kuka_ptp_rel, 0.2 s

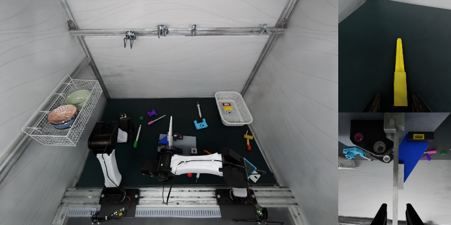R joints 82 112 86 -60 61 -95, 204 46 163, 87 -10 -48, 11 99 -1, 22. L joints 1 115 44 37 -17 -10, 462 366 20, 79 32 -53, 36 -93 -2, 43. Camera -134 37 862, 65 1 -76, 0 -100 -1

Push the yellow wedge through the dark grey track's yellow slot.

R: GRIP(22.8)
L: PTP_REL {A1 0.32, A2 1.20, A3 1.20, A4 -0.08, A5 0.32, A6 0.18}
L: GRIP(43.2)
